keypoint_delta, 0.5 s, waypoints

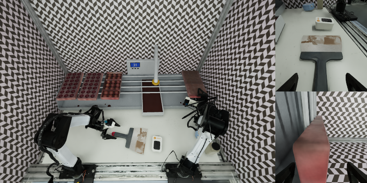R 428 734 578, 2 -1 100, -2 -100 -1, 85. L -150 811 325, 90 40 -18, -19 0 -98, 80. Camera 879, -1 77 64, 100 1 0

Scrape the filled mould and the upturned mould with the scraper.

R503508507500509498503500502 L500500500501500504499500496
